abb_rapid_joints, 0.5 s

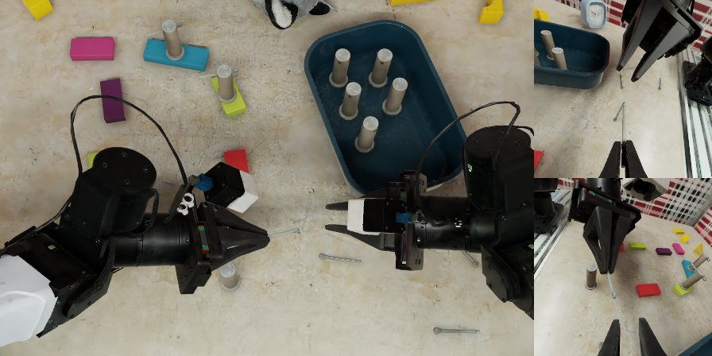R joints 20 71 26 7 -53 -50, 227 -76 135, 17 92 -36, 96 -6 28, 15. L joints -36 78 27 17 41 10, 208 15 117, 12 -90 -43, -94 -24 23, 3. Camera -2 0 853, 36 0 -93, 0 -100 0
T_ROB_R: MoveAbsJ [20.2,71.4,26.2,6.5,-53.4,-50.5], vmax, fine, tool0;
T_ROB_R: g_MoveTo 15.3;
T_ROB_L: MoveAbsJ [-36.1,78.4,27.5,16.7,40.6,9.7], vmax, fine, tool0;
T_ROB_L: g_MoveTo 3.4;

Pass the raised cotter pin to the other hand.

T_ROB_R: MoveAbsJ [20.1,88.5,19.8,36.1,-66.1,-30.8], vmax, fine, tool0;
T_ROB_R: g_MoveTo 16.1;
T_ROB_L: MoveAbsJ [-32.6,87.1,33.3,11.6,50.6,35.4], vmax, fine, tool0;
T_ROB_L: g_MoveTo 0.0;
